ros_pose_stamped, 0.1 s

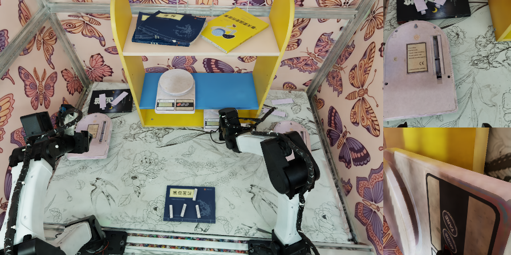R 488 -133 46, 78 5 -62, -62 -2 -78, 0. L 290 374 200, 69 0 -72, 0 -100 0, 60. Camera -98 -27 848, 57 4 -82, 6 -100 -1
right_pose: {position: {x: 0.4881, y: -0.1331, z: 0.0459}, orientation: {x: -0.648, y: 0.625, z: -0.295, w: 0.319}}
right_gripper: {position: 0.0000}
left_pose: {position: {x: 0.2902, y: 0.3744, z: 0.1996}, orientation: {x: 0.928, y: 0.001, z: 0.373, w: 0.001}}
left_gripper: {position: 0.0600}

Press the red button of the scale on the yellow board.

right_pose: {position: {x: 0.4841, y: -0.1349, z: 0.0396}, orientation: {x: -0.655, y: 0.628, z: -0.290, w: 0.306}}
left_pose: {position: {x: 0.2821, y: 0.3626, z: 0.1902}, orientation: {x: 0.940, y: 0.032, z: 0.339, w: 0.008}}
left_gripper: {position: 0.0361}
